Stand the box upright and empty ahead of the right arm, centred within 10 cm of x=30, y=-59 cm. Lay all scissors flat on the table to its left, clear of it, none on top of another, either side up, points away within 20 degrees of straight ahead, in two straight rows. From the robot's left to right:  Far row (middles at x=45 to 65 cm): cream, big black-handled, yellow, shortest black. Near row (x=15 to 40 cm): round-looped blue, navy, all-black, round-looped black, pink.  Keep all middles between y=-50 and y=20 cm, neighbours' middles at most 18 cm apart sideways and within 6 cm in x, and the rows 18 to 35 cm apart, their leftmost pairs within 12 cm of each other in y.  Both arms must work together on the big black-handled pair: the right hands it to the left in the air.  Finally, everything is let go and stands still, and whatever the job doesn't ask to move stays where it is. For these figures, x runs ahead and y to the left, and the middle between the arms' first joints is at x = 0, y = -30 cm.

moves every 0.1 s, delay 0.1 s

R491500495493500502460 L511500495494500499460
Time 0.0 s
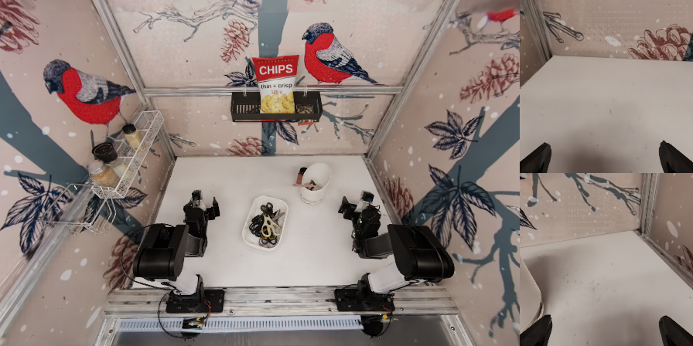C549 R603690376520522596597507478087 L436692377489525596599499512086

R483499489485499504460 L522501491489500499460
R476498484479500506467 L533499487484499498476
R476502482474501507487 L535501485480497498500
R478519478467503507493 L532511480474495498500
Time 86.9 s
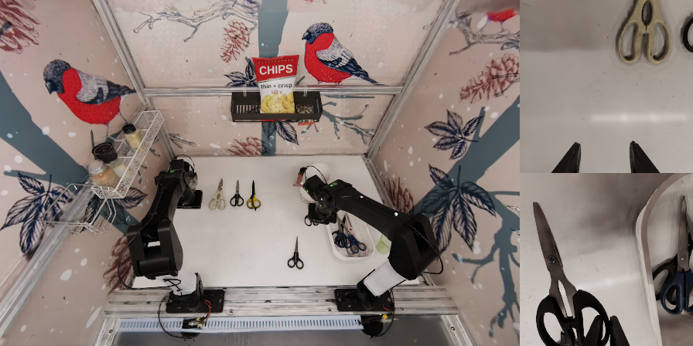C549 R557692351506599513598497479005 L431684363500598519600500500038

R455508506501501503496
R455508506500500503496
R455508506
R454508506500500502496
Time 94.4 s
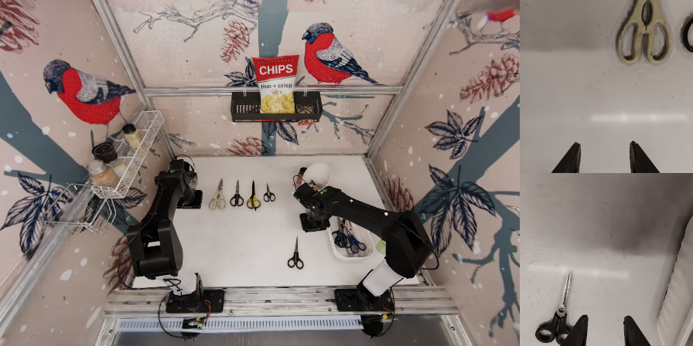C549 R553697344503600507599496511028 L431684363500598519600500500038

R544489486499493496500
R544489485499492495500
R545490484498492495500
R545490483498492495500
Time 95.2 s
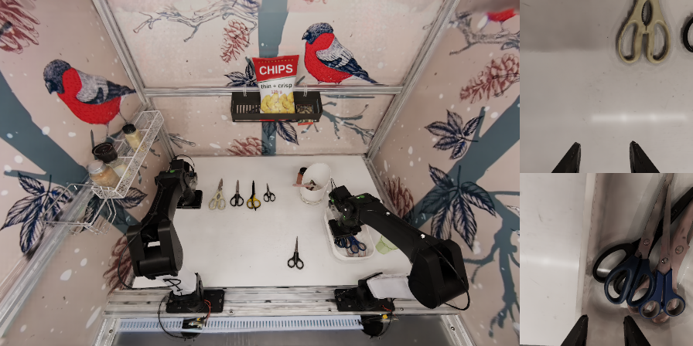C549 R579696337506600506598493518028 L431684363500598519600500500038

R531492485497492495500
R526493486497492495500
R523493487497493496500
R522493488497494496500
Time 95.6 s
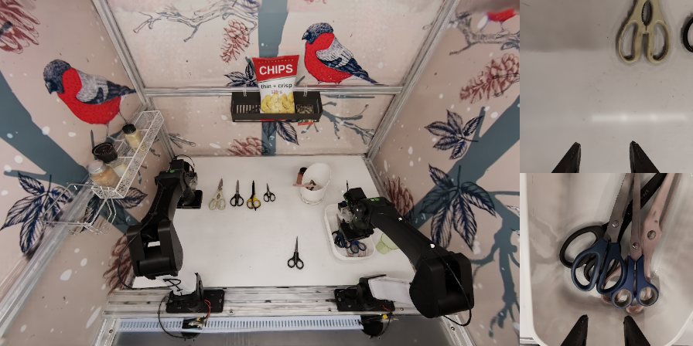C549 R589696334508600504597491523028 L431684363500598519600500500038

R520493488498495497500
R516493489498496497500
R513495490498496497500
R511496491498497497500
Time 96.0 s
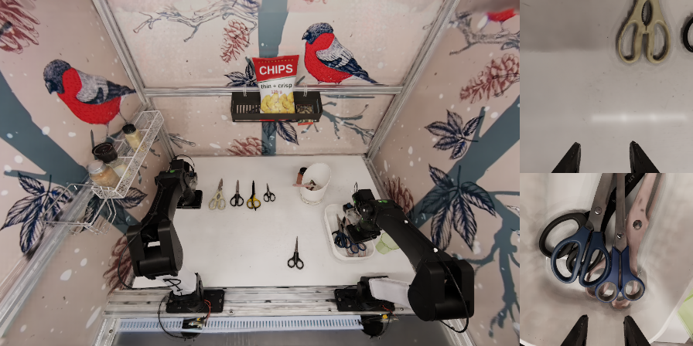C549 R594696333509600504596491525028 L431684363500598519600500500038

R511498491498497497500
R511498492499498498500
R510497495
R507495497
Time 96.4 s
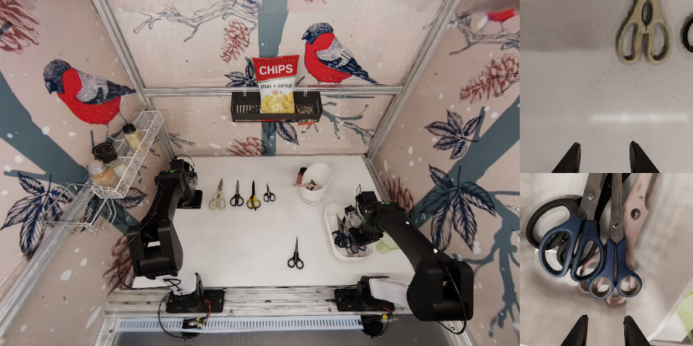C549 R597698331509600501596491527028 L431684363500598519600500500038

R504494499
R503493499
R503493498
R503493498
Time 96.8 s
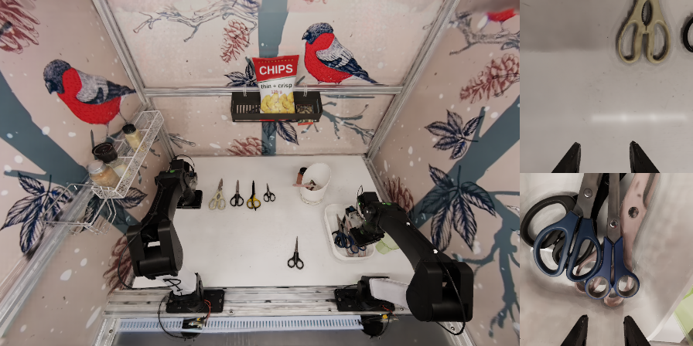C549 R597698331509600501595491528028 L431684363500598519600500500038

R503493498
R503494498
R502495497
R501496498
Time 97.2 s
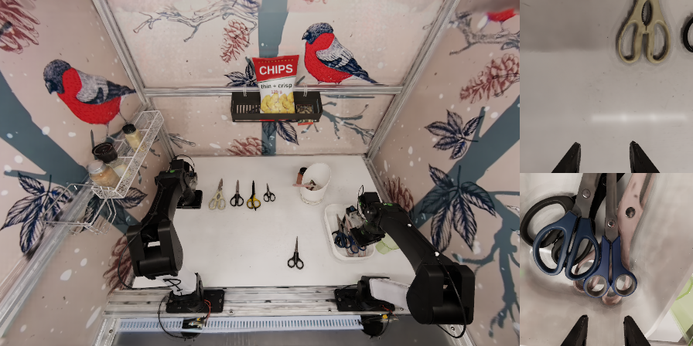C549 R598697330510599503595490528028 L431684363500598519600500500038

R501496500
R500497502
R500497502
R500499502
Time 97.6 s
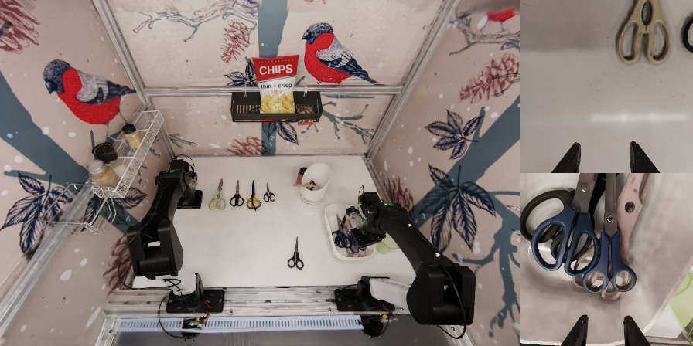C549 R598697330511599502595489528028 L431684363500598519600500500038

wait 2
R502508504502500500500
R504517508503500500500
R505528507
R505536504
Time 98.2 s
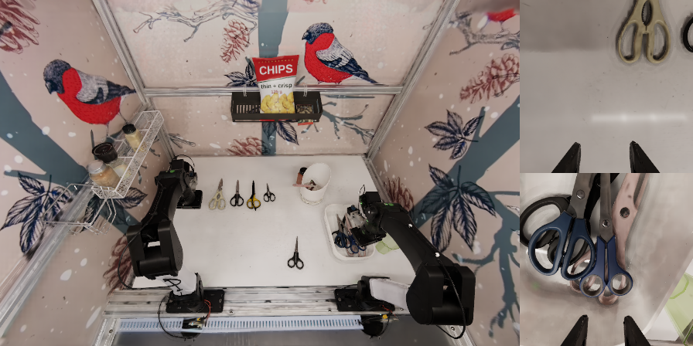C549 R599698331511599504595488528028 L431684363500598519600500500038

R504536502
R504531503500500500500
R502524503
R501521502
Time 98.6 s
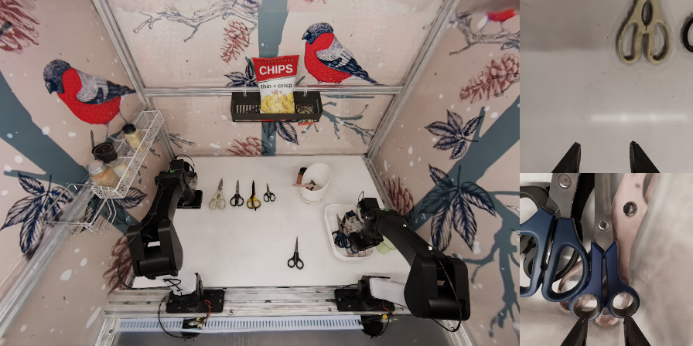C549 R600707331511599503596489527028 L431684363500598519600500500038

R501518500
R501516498499499500500
R500513498
R499510497
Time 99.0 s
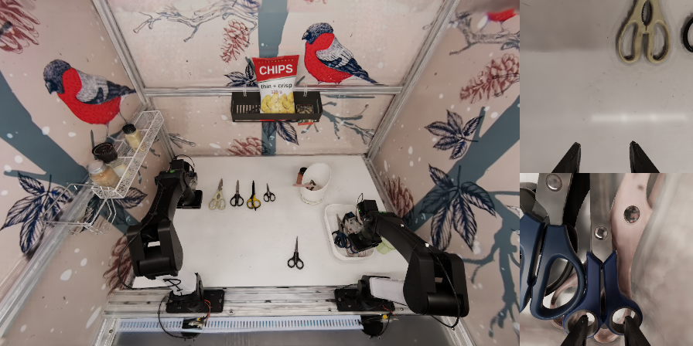C549 R601710331511599504595488527028 L431684363500598519600500500038

R499509496
R499509495
R499509495
R499508495
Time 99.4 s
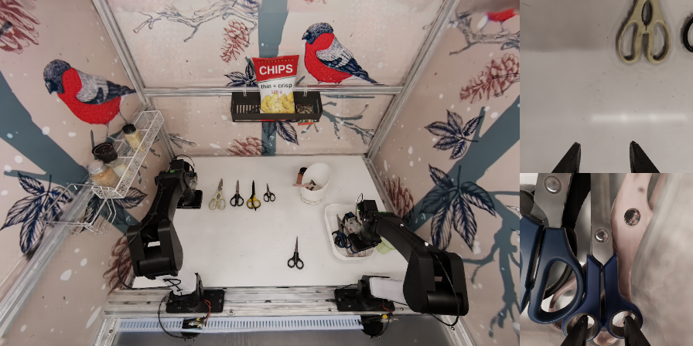C549 R601710331511599504595488528028 L431684363500598519600500500038

R500506496498500500472
R500504499499500500472
R500504498499500500480
R500503498499500500480
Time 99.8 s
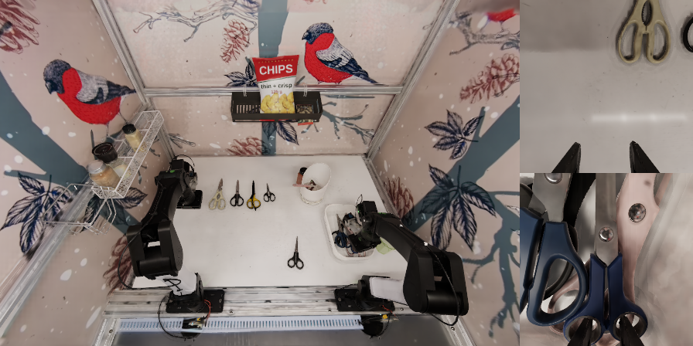C549 R601711331511599504595488528020 L431684363500598519600500500038

R500504498498500500481
R499495494497500500490
R498487490495500501490
R498474489495500501490
R498461491496500500490
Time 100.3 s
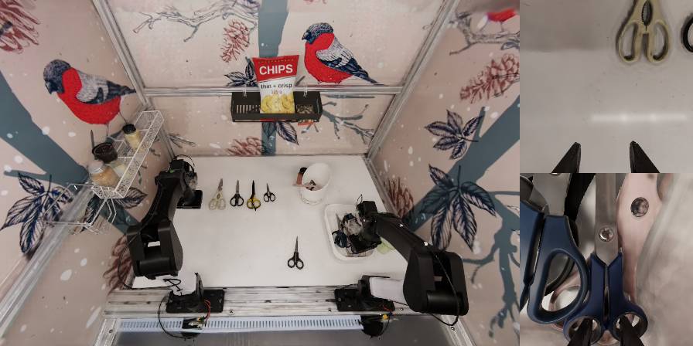C549 R601710330511599501595489528020 L431684363500598519600500500038

R497454499500500500490
R497453503502500500490
R497468499
R498482495
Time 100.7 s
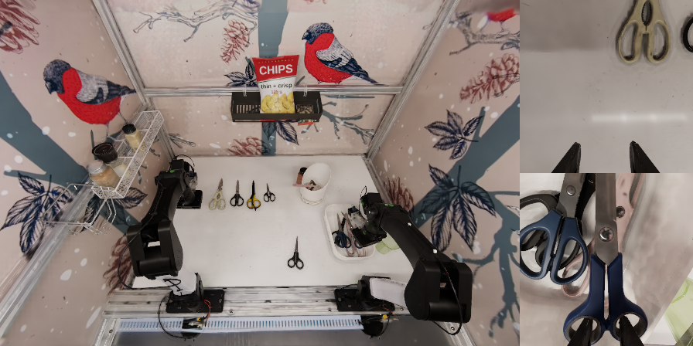C549 R600698332511599503595488528020 L431684363500598519600500500038

R498492492
R499494495
R499494498
R499494499
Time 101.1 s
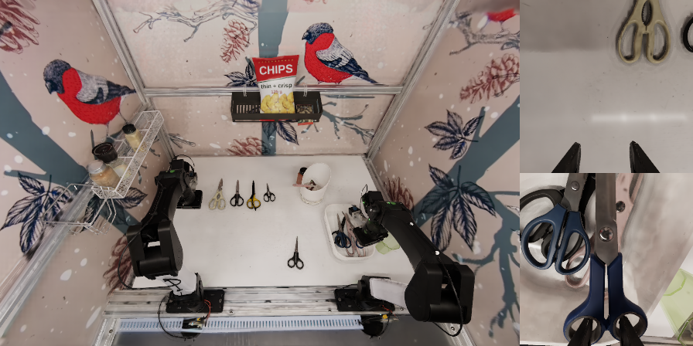C549 R600696330511599501595489529020 L431684363500598519600500500038

R499494500
R499495502
R499497502
hold
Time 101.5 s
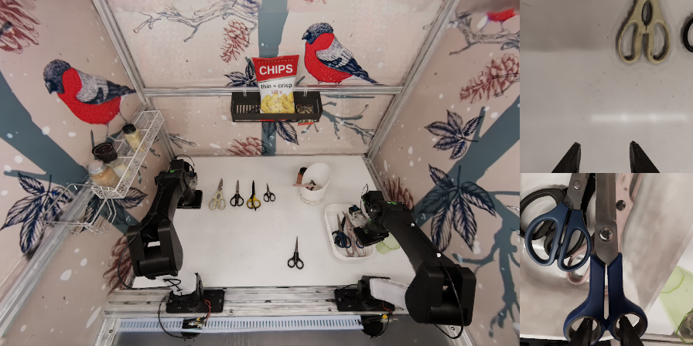C549 R600695330511599502595489529020 L431684363500598519600500500038

hold
hold
R489500499501501500490
R477500497501502501490
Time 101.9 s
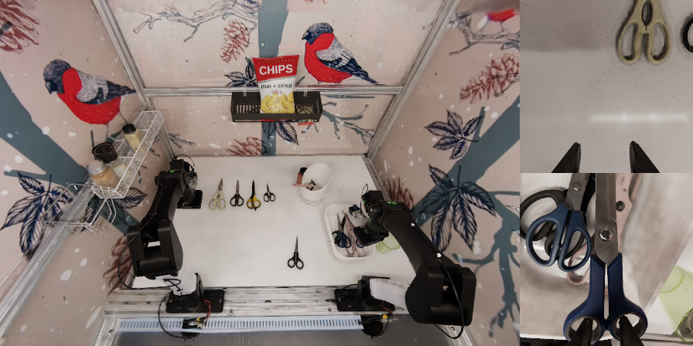C549 R600695330511599502595489528020 L431684363500598519600500500038

R466500495501503501490
R462500492501505501490
R461501491500507501490
R461501491500509501490
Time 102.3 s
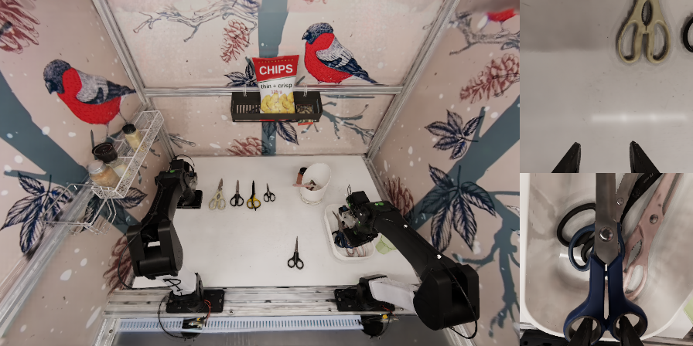C549 R588694329510599504594489532020 L431684363500598519600500500038

R461501492500510501490
R461501494500510501490
R460502495500510501490
R460502494500510501490
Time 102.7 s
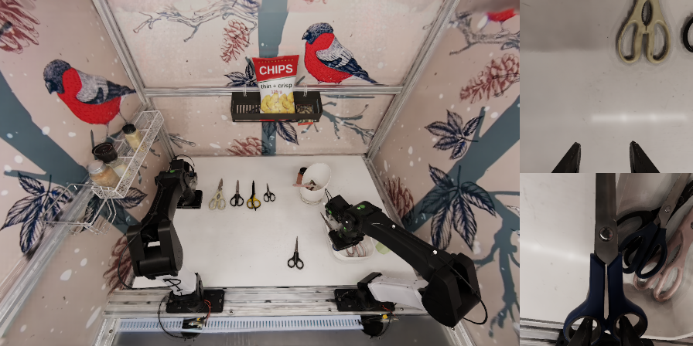C549 R574694327509599505595490530020 L431684363500598519600500500038

R459502495500509502490
R459502495501509502490
R458502496501509502490
R457503496501509502490
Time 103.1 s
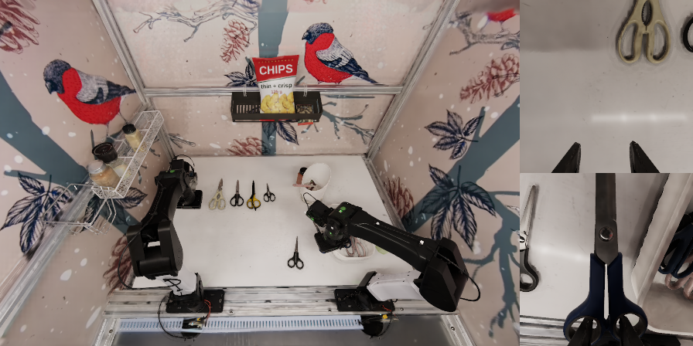C549 R561694324509599505596490526020 L431684363500598519600500500038

R456503498501509502490
R456503497501508503490
R455503497501507503490
R455504496501507503490
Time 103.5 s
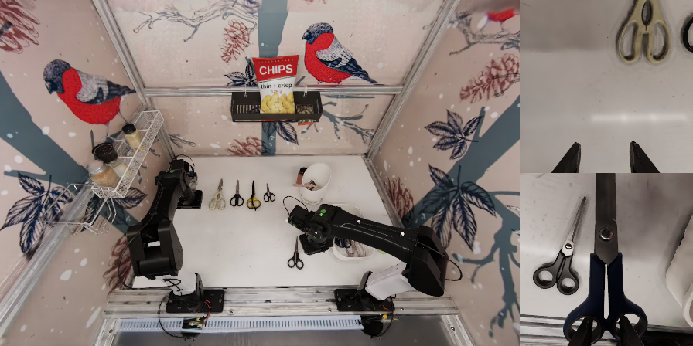C549 R547693323508599506597491522020 L431684363500598519600500500038

R455505496501507502490
R456507496501506502490
R456508496500506502490
R456508496500506502490
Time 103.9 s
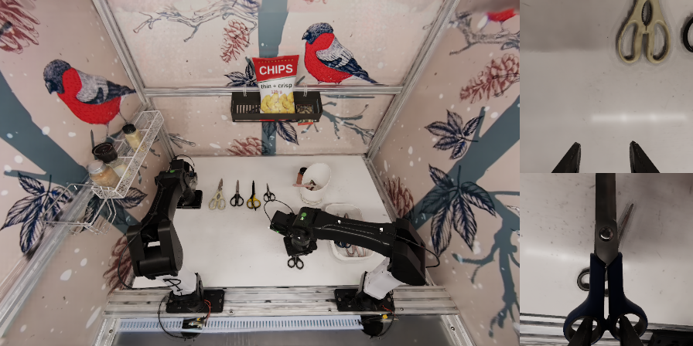C549 R533694321507600507598492519020 L431684363500598519600500500038

R456509496500506501490
R456509496501505501490
R457510495500505501490
R459510495500505500490
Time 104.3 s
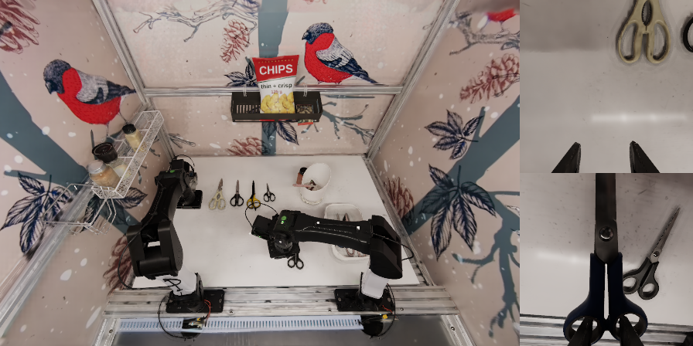C549 R518695319504600508599494516020 L431684363500598519600500500038

R460511495500505500490
R462511494500504499490
R463512493500504498490
R464512494500504497490
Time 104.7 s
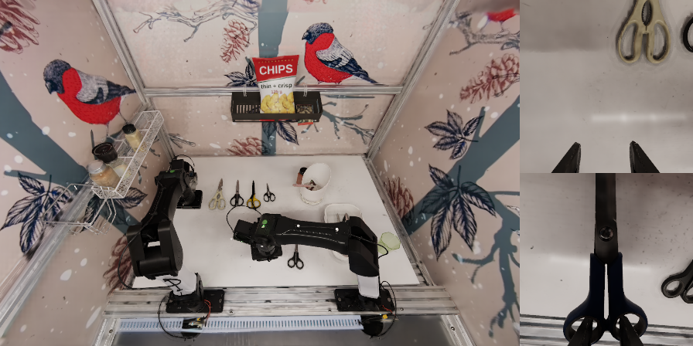C549 R502696318501600509599498513020 L431684363500598519600500500038

R464513494500504497490
R466513494500504497490
R467514494500504496490
R468514494500504496490
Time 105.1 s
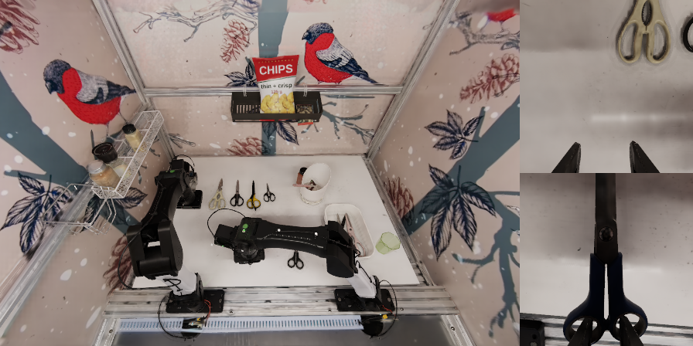C549 R487697316498600509600501510020 L431684363500598519600500500038

R470520495500503495490
R477526495500503494490
R489525496500502493490
R499529498500502493490
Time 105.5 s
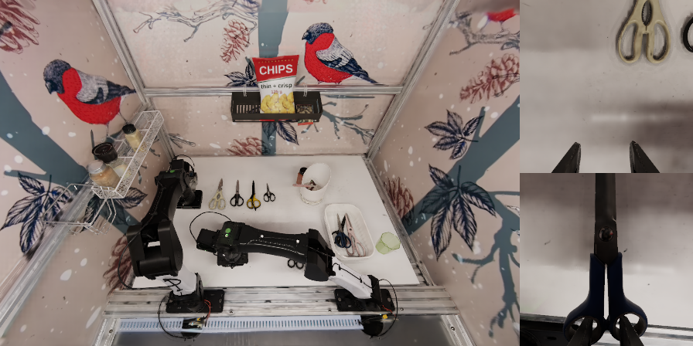C549 R474699314496599510600503507020 L431684363500598519600500500038

R504529500500502494490
R503529501501502495490
R501532502501501496490
R500527502501501497490
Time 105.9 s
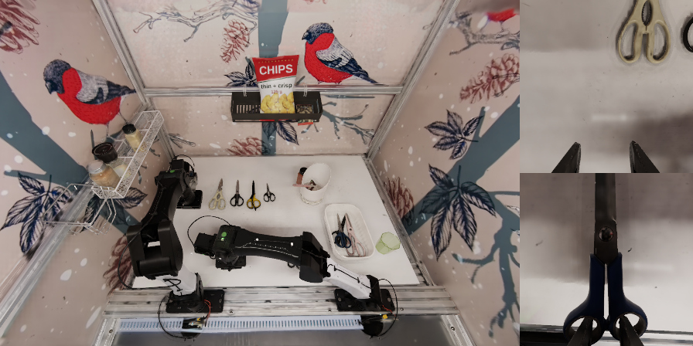C549 R473703313499600509600500505020 L431684363500598519600500500038

R500528502501500497490
R501527502501500497490
R502528502501500496490
R502527502501500496490
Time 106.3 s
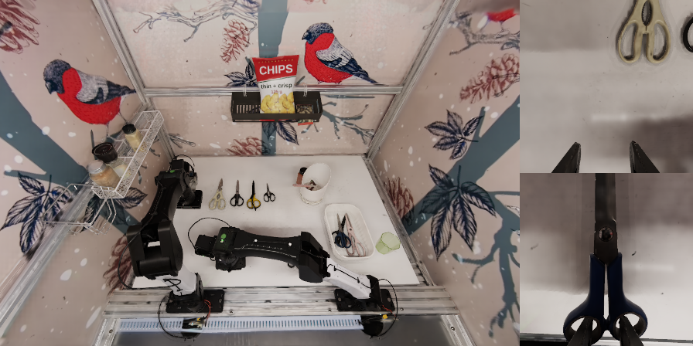C549 R473707313499600509600500505020 L431684363500598519600500500038

R502526502501500497490
R503527502501500496490
R504525501501500496490
R502519502501500497490
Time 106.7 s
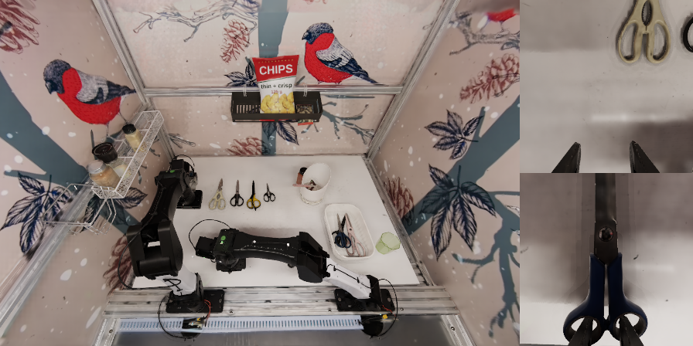C549 R473709313500600509600500505020 L431684363500598519600500500038

R503518502501499497490
R503518502501499497490
R504518501501499496490
R504516501501499496490
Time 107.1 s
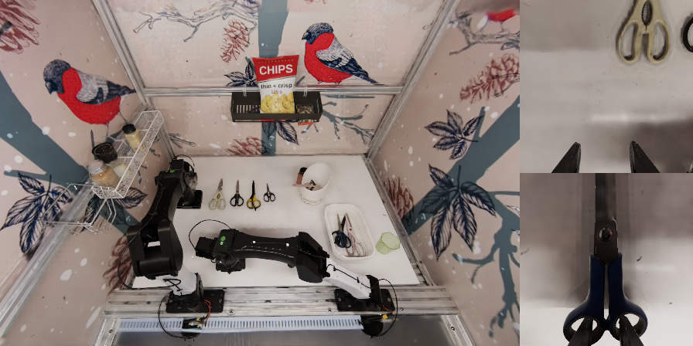C549 R473710313499600509600500505020 L431684363500598519600500500038

R503514502501499497514
R503511502501499497509
R502507501501500498507
R501503501
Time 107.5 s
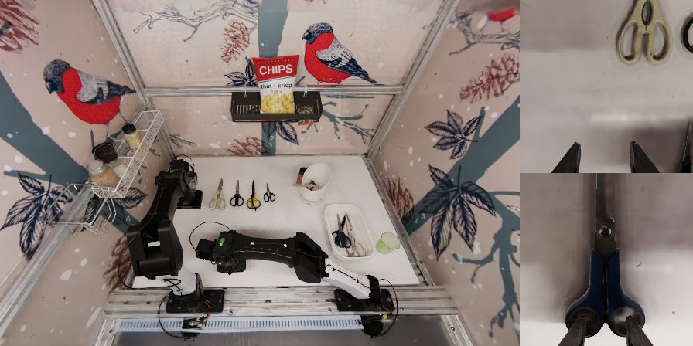C549 R474714313502600510600498505029 L431684363500598519600500500038

hold
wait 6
R500493499
R499487499500500501500
R499475500
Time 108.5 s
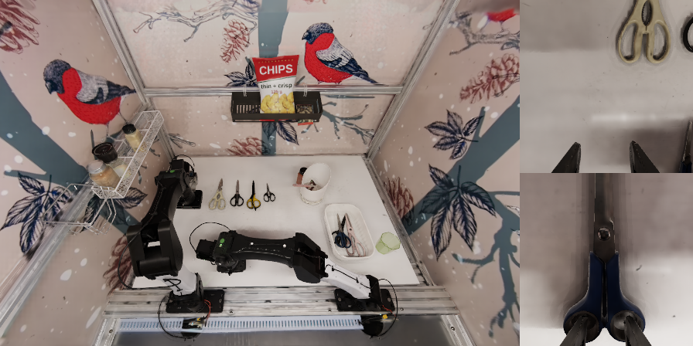C549 R474714314502599510600497505028 L431684363500598519600500500038

R498465500500500503500
R506459502
R517460503500501500500
R531463505
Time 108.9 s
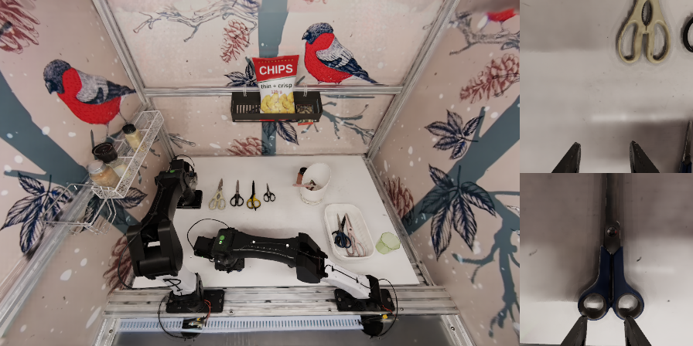C549 R473708314501599511600499505028 L431684363500598519600500500038

R539462509500502501500
R542466511501502503500
R535470516501503507500
R533478517502502507500
